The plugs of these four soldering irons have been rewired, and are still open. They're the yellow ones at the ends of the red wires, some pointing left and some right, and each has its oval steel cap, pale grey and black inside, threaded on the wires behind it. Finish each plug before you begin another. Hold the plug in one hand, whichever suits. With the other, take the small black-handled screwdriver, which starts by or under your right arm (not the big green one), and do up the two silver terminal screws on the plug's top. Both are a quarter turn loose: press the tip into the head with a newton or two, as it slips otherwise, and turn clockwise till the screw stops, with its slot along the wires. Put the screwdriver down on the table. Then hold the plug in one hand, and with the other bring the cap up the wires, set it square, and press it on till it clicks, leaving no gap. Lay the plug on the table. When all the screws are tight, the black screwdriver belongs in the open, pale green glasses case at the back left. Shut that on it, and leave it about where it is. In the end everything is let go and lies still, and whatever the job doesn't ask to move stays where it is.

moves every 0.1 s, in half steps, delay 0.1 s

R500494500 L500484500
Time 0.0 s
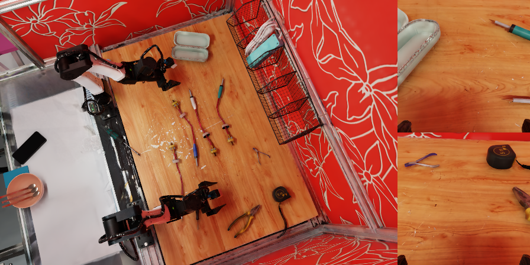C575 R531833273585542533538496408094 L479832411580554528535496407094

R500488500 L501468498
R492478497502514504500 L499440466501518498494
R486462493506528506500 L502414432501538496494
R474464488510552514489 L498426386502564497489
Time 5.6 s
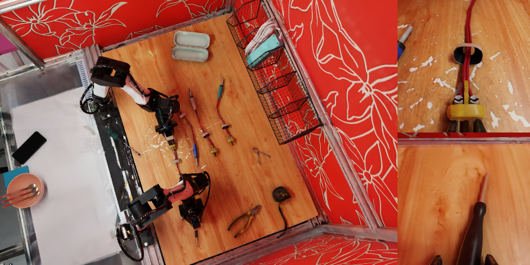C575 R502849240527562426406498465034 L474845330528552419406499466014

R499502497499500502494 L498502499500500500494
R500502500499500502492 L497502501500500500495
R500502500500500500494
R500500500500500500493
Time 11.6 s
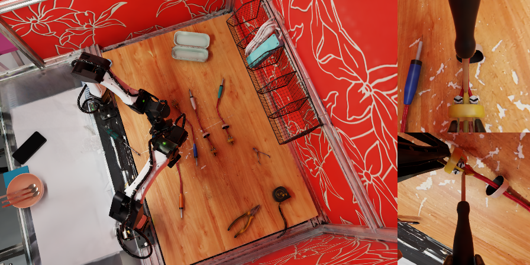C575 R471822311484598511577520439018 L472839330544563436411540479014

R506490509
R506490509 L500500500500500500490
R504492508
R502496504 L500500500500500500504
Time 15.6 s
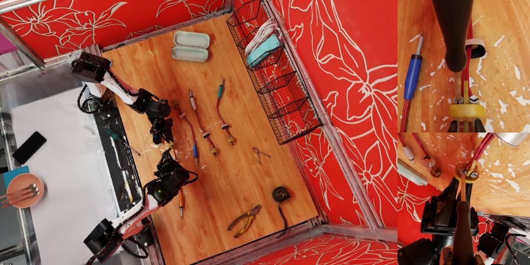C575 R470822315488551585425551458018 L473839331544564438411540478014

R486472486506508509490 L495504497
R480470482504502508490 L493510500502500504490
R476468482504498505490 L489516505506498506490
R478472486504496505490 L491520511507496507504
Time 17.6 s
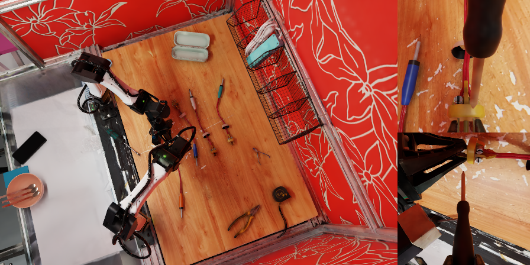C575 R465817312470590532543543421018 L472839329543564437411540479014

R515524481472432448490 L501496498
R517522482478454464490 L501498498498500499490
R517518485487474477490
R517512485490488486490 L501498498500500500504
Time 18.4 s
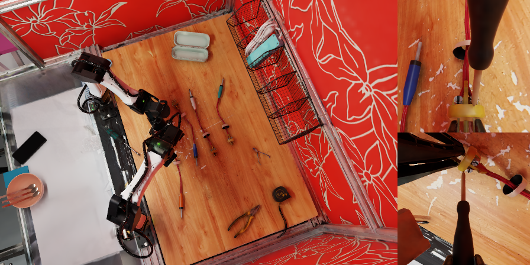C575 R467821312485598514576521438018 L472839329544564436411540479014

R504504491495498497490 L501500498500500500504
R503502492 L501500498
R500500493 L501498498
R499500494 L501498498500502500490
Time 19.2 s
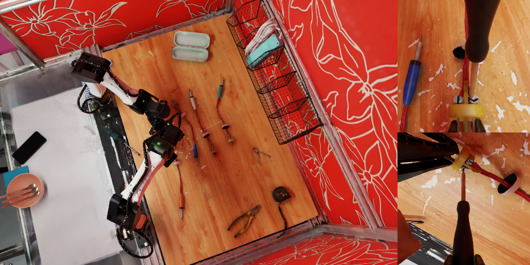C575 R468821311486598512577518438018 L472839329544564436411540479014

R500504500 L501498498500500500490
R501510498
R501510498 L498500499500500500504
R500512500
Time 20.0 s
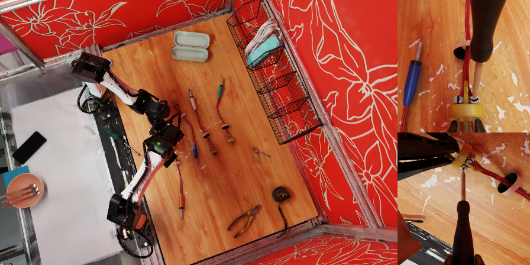C575 R468822311486598512577518439018 L472839329544564436411540479014

R501510498
R501510498
R500506500 L500500500500500500490
hold
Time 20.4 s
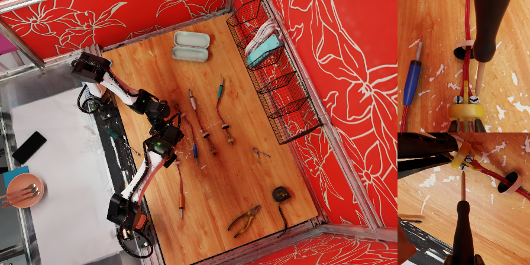C575 R467823311486598511577518439018 L472839329544564436411540479014

L500500500500500500504
hold
hold
L500500500500500500490
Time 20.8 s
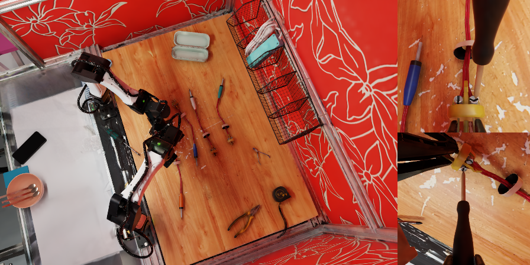C575 R468823311486598512577518439018 L472839329544564436411540479014

R503506502497500501490
R506510506494498501490 L500500500500500500504
R506508506
R504504508
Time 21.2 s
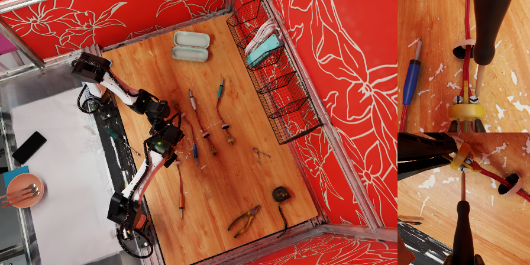C575 R468824311485598509577518438018 L472839329543564437411539479014

R504494508 L501496498499502497490
R506490509 L501496498
R506490509 L501496498499502497504
R506490509
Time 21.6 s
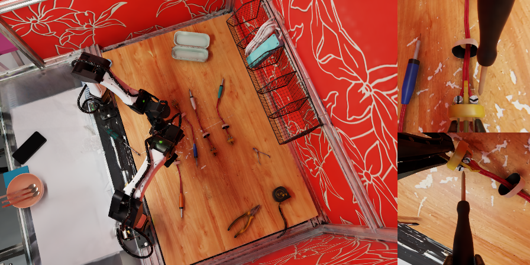C575 R468825311485598509577518439018 L472839329543564437410539479014

R504490508
R502494504 L501498498499500497490
R502496504
R502498504 L500500500500500500504
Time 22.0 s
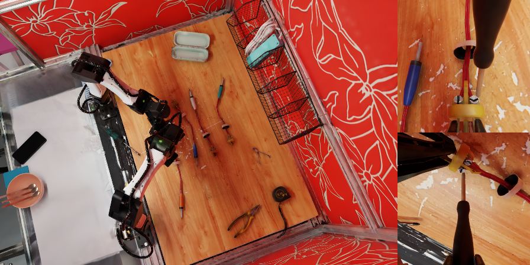C575 R468824311485599509577517439018 L472839329544564436411540479014

R501498503
hold
L497502501502500501490
hold
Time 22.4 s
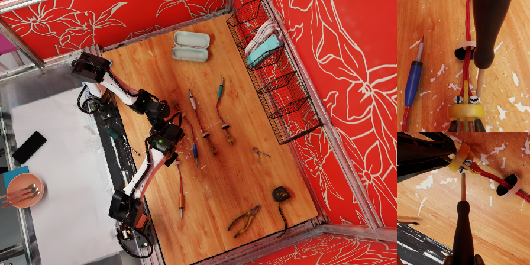C575 R468824311485599508577517439018 L473839329544563436411540479014

L499502502500500500504
hold
hold
L497502501502500501490
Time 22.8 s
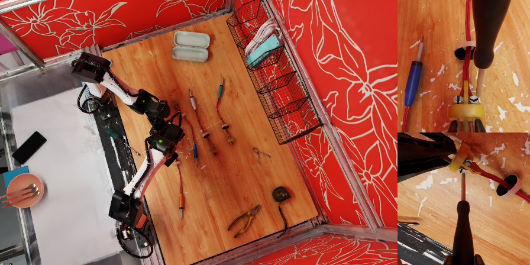C575 R468824311485599508577517439018 L473839329544563436411540479014

hold
L499502502500500500504
hold
hold
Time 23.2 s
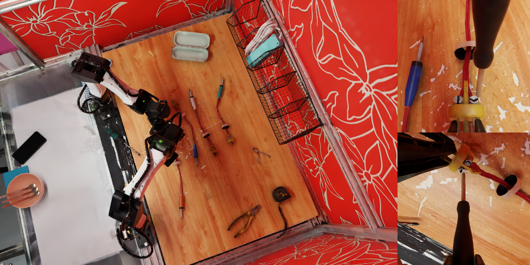C575 R468824311485599508577517439018 L473839329544563436411540479014

L497502501501500503490
hold
R498488496 L497502501499500502504
R494478487
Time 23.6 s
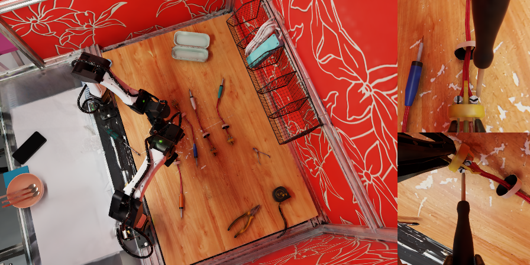C575 R468824311486599508577517439018 L473839329544563436411541479014

R493478488
R493480488 L498502499500500500490
R495482489
R495484489 L497502501500500500504
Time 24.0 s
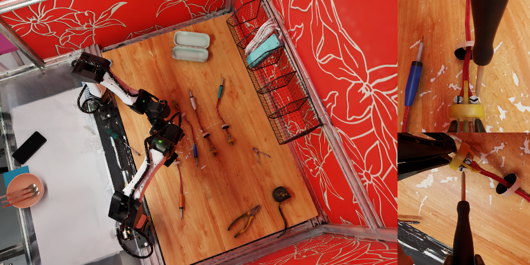C575 R468823311486599509577517439018 L473839329544563436411541479014

R495484489
R494486491
R495488489 L500500500500500500490
R495496489
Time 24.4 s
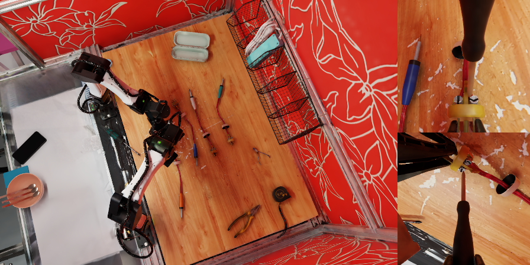C575 R468821311487598512578517439018 L472839329543564436411540479014

R497504491 L503496499500500500504
R496506492 L503498499
R497504493 L503498499
R498504496 L503496499500500500490
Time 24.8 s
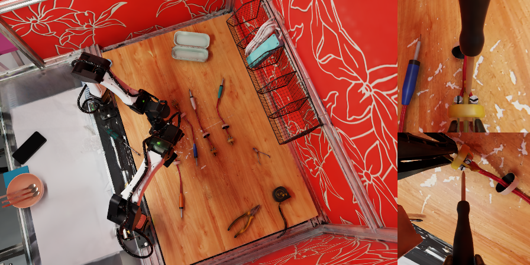C575 R468820311487599511578517439018 L472839329543564436411540479014

R498504496 L501498498
R498504499 L504496498500500500504
R500504500 L504496498
R500504500 L504496498
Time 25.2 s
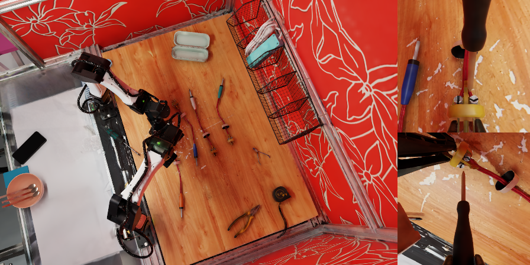C575 R468820310486599510578517439018 L472840329543564437411540479014

R500504500 L504496498499500497490
R500504500 L503496499
R500504500 L503498499498500499504
R500504500
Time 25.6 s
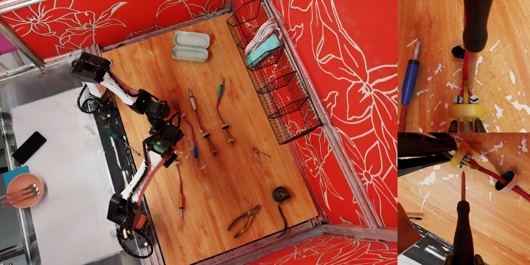C575 R468820310486599510578517439018 L472839329543564437411540479014

hold
R500504500 L503498499499500497490
hold
L501498498500500500504
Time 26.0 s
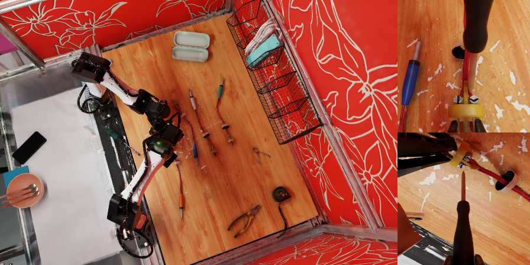C575 R468820310486599510578517439018 L472839329543564436411540479014

hold
hold
L502500501500500500490
hold
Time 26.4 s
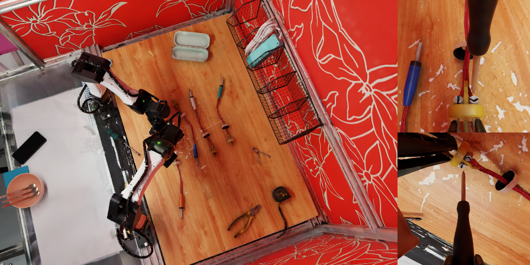C575 R468821310486599510577517439018 L472839329544564436411540479014

R499506502500502500490 L500500500500500500504
R499510504
R501512506
R499512504 L500500500500500500490
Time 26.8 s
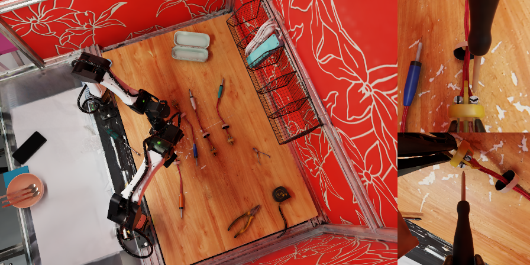C575 R468821310486599509577517439018 L472839329544563436411540479014

R501508503
R499504502 L500500500500500500504
hold
hold
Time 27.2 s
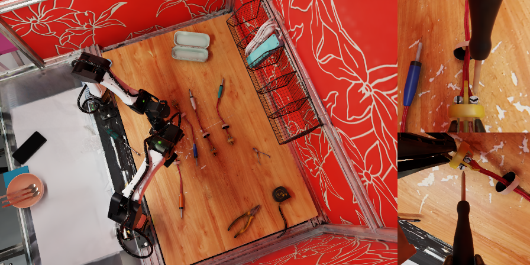C575 R468822311486599509577517439018 L472839329544563436411540479014

L500502500500500500490
hold
L500500500500500500504
hold
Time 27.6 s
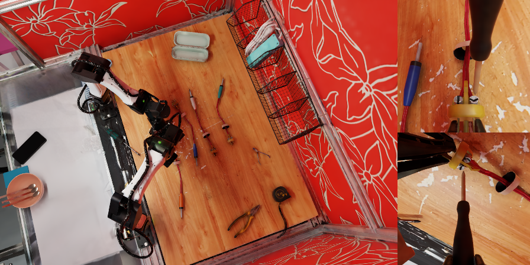C575 R468822311486599509577517438018 L472839329544563436411540479014

hold
L500500500500500500490
R502504504
R504508508 L500500500500500500504
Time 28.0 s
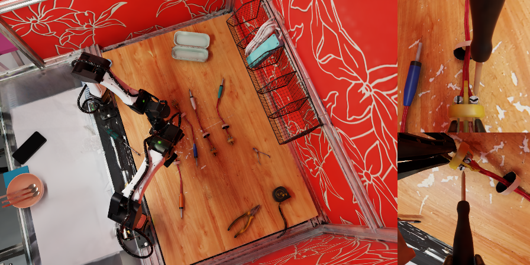C575 R468822311486599509577517438018 L472839329544563436411540479014

R504508508
R503506507
R502504504 L500500500500500500490
R502504504
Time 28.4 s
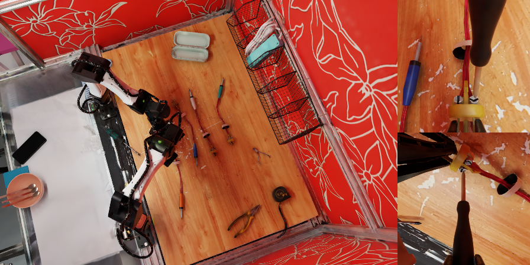C575 R468823311486599510577517438018 L472839329543564436411540479014

R503502502 L500500500500500500504
hold
hold
L500500500500500500490
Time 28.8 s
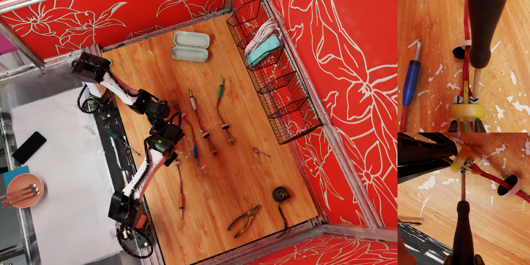C575 R468823312486598510577517438018 L472839329543564436411540479014

hold
L501498498500500500504
hold
hold
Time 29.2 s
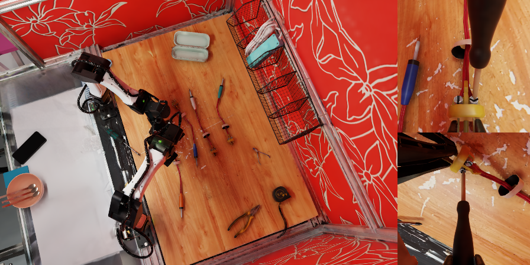C575 R468823312485598510577518438018 L472839329543564437410539479014

R502506504 L503498499499500497490
R504512508 L503496499
R503512507504510505490 L503496499499500497504
R502508504507518512490 L502496497
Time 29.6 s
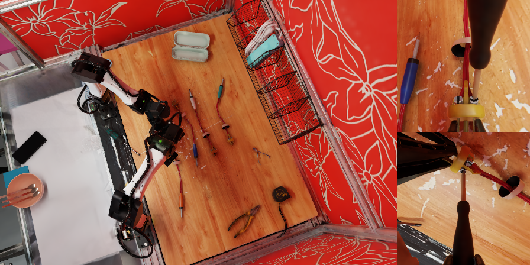C575 R468824312485598510577518438018 L472840330543565438410539479014

R501506503512534522490 L502492497
R500506500515546532490 L503492495497502498490
R497502501517554535490 L503490495
R497500501519556537490 L503488492496502495504
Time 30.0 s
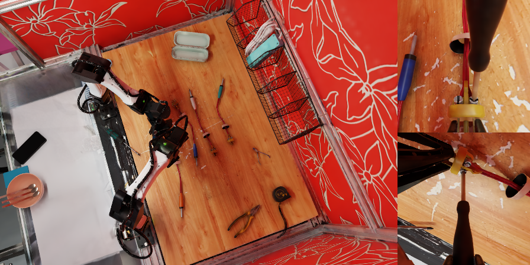C575 R468825313475595520561531427018 L472841330543566438410538479014

R496498502518558538490 L504486493496502495500
R496498502518558538490 L504486493496502495500
R495496504518558538490 L505488496496502495490
R495496504518558538490 L504488493496502495490
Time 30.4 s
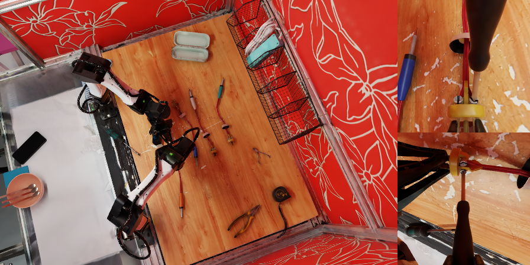C575 R467825313466587536530547417018 L472841330543566438410539479014

R495496504518560538490 L504488493496502495504
R495496504517560540490 L504488493495502497500
R497496505519558541490 L503488495
R498496506517558543490 L503490495497502498490
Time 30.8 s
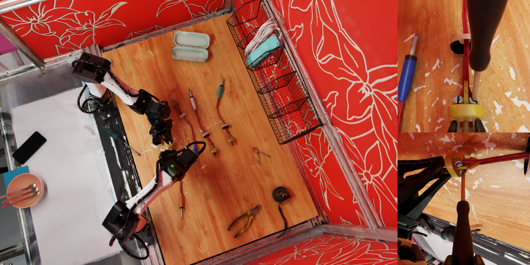C575 R467825312465576554495557418018 L472841330543566438410539479014

R498496506519558541490 L502490494
R498496506516558542490 L502492497498502496504
R498496506516558542490 L502492497
R500496507516558544490 L502492497
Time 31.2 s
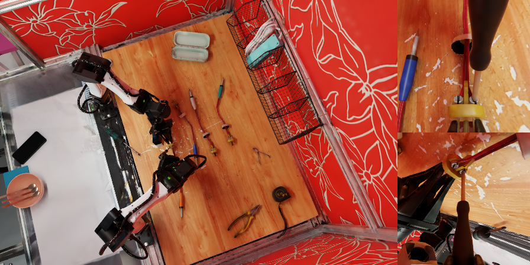C575 R466825313470564570462560429018 L472840330543565438410539479014

R500496507518560545490 L502492497498500496490
R500494507518560545490 L502492497
R502494508515552539490 L502492497499500497504
R503494507513542535490 L502492497
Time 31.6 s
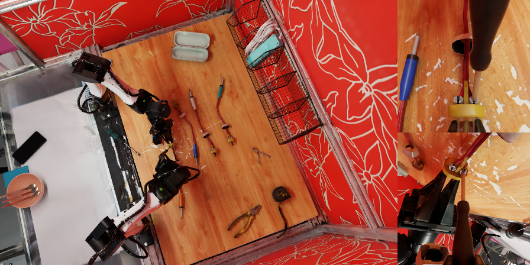C575 R466825313480554582437556447018 L472840330543565438410539479014

R501486503510532528490 L502494497
R496478495508526520490 L501494496498500499490
R491472489506516513490 L501494496
R485470483503508509490 L497502498501500503504
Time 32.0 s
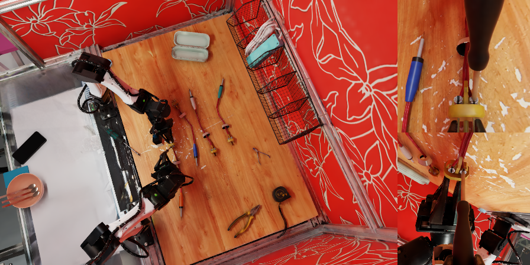C575 R467823313489548587422550462018 L473839330545563437412541478014

R482480488502500508490 L492514502503500507500
R484488492502498508490 L492520504504498508500
R486492496501496506490 L493522510506496509490
R487492498502496504490 L495522511506496509490
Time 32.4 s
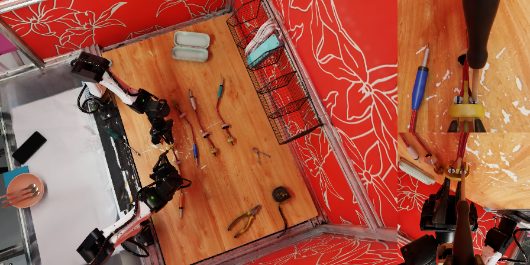C575 R466821312491548587420549465018 L473837329545561434412543479014

R487492498502496504490 L495522511506496509504
R488492497502496504490 L495520511506496509500
R487492498502496504490 L496520509506496509500
R488492500 L498520511506496506490
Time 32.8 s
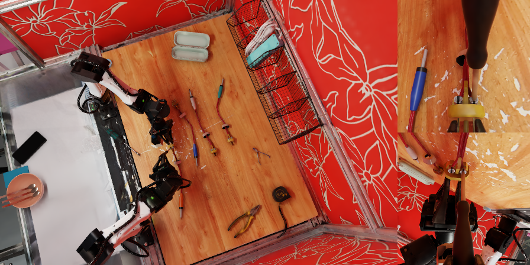C575 R466821312491548587420548465018 L473837328544561434411542479014

R493492500 L500518512506496506490
R494494501 L500518512506496506504
R498494503 L500518512505496503500
R507492504503500495490 L493522510506496506500
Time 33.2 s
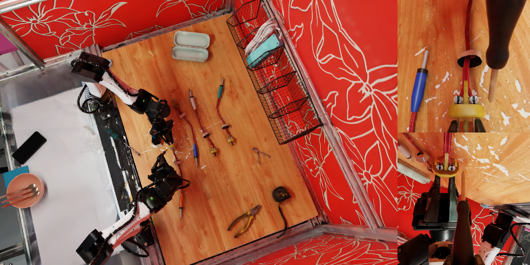C575 R464821311487548587419545463018 L473836328544561434412542479014

R508492506504502493490 L491520511506496506490
R509492504504502493490 L490516508504498505490
R509492504504502493490 L490514508504498505504
R509494504503502495490 L489512505
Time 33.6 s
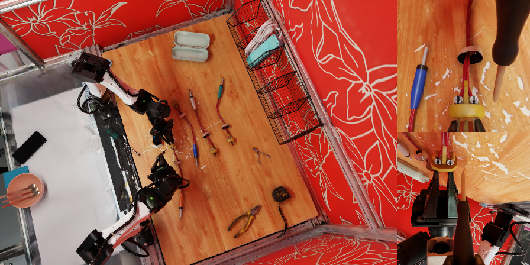C575 R464820311487547587419546463018 L474838329545562436412542479014

R508496503 L491512503
R506498502 L493506503501500503490
R504500501 L497502501
R504500498 L498500499500502500504
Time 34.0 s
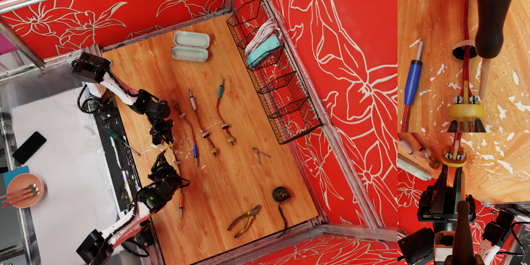C575 R464819312488546588420547464018 L472839329544564437411540479014

R504502498
hold
L501498498498502499490
hold
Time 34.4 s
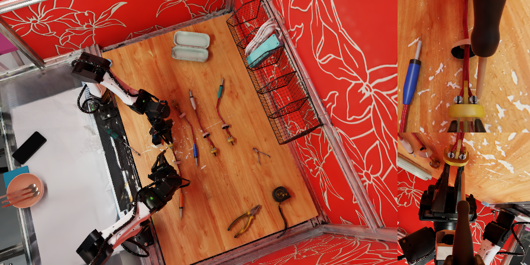C575 R464819312488546588420548464018 L472839329544564437411540479014

L501498498498502499504
R498494496
R497484493
R489464483494490480490 L499498497498502499490
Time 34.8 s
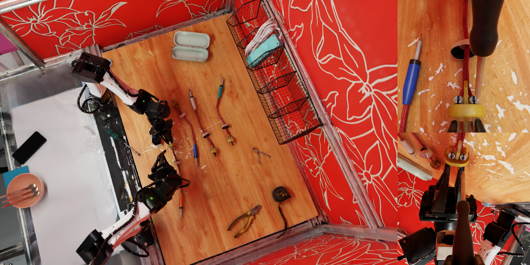C575 R464819312489546588420548464018 L472839329543564437411540479014

R484448477489480459490
R497452469485468440490 L501498498499500497504
R509476461477462430490
R524516456470458425490 L502498501498498503500
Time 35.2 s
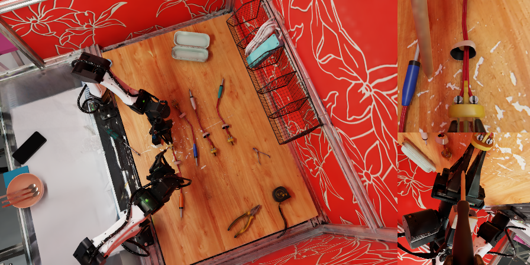C575 R465809310492549587435564458018 L472839329543564436411540479014

R535538454469456424490 L502500501497498508490
R541550455469454420490 L500500500495496518490
R547548457471452416490 L502498501492494526504
R552546460473448413490 L504494501489490531500
